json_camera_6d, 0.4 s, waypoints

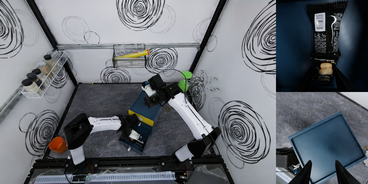R 70 63 742, -29 28 91, 82 -42 39, 51. L -54 330 863, 18 66 73, -43 72 -55, 50. Camera 884, 1 -67 -74
{"right": {"position": [0.070, 0.063, 0.742], "rotation": [-0.493, -0.863, 0.113, 0.821, -0.418, 0.390], "gripper": 0.051}, "left": {"position": [-0.054, 0.330, 0.863], "rotation": [0.885, 0.214, -0.413, -0.429, 0.720, -0.546], "gripper": 0.050}}

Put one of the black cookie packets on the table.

{"right": {"position": [0.070, 0.063, 0.742], "rotation": [-0.492, -0.863, 0.111, 0.821, -0.418, 0.390], "gripper": 0.050}, "left": {"position": [-0.057, 0.335, 0.866], "rotation": [0.892, 0.217, -0.396, -0.418, 0.727, -0.545], "gripper": 0.041}}
